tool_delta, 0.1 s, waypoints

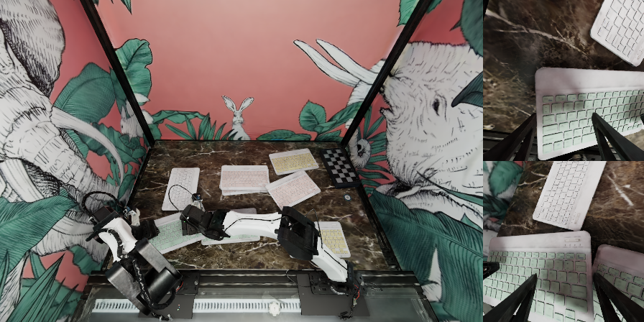R -189 808 343, -50 76 41, 85 36 37, 80. L -359 803 283, 9 96 28, 88 -21 43, 78. Camera 869, 1 77 64, 100 -1 0

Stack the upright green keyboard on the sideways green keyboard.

R527482478515509505500 L500533508491500498499
